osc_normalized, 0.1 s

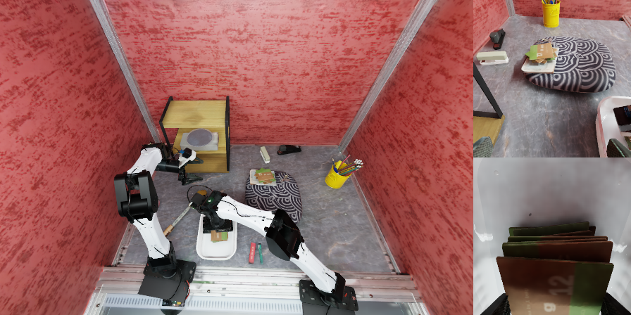R 167 136 50, -3 0 -100, 21 -98 -1, 66. L 362 249 205, 22 -91 -36, -97 -23 -1, 87. Camera -118 13 883, 64 10 -76, 14 -99 -1

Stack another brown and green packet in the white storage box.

[0.000, 0.000, 0.000, 0.000, 0.000, 0.000, -0.29, 0.000, 0.000, 0.000, 0.000, 0.000, 0.000, -1.00]
